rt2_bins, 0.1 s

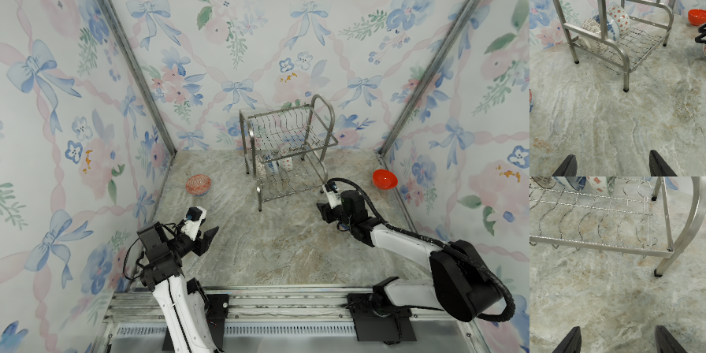R 345 -162 118, 76 29 -58, 41 -91 8, 56. L 203 265 211, 76 -50 -41, -55 -83 0, 55. Camera -125 87 877, 63 -1 -78, -1 -100 1

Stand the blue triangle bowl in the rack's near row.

0 116 121 126 121 131 126 101 128 128 128 128 128 128 101
